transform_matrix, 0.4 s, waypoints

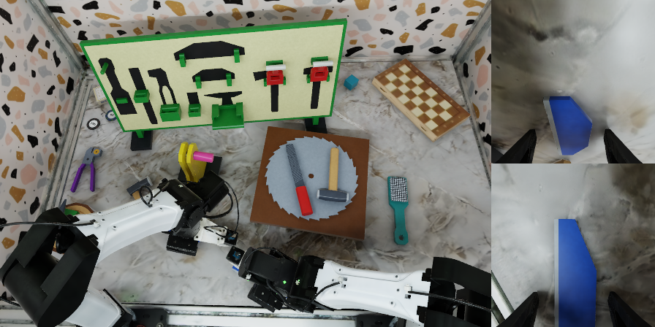R 108 -9 15, 17 32 -93, 89 -45 1, 71. L 207 178 14, 4 19 -98, -99 17 -1, 65. Camera -13 -21 860, 44 7 -90, 3 -100 -6
right matrix: 0.416 0.893 0.173 0.108 0.832 -0.450 0.323 -0.009 0.367 0.010 -0.930 0.015; gripper: 0.071
left matrix: -0.161 -0.986 0.045 0.207 -0.967 0.167 0.191 0.178 -0.196 -0.013 -0.981 0.014; gripper: 0.065

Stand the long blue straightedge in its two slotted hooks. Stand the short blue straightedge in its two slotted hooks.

right matrix: 0.424 0.888 0.175 0.106 0.829 -0.459 0.320 -0.013 0.365 0.009 -0.931 0.011; gripper: 0.000
left matrix: -0.154 -0.987 0.043 0.204 -0.967 0.160 0.198 0.181 -0.202 -0.011 -0.979 0.014; gripper: 0.000
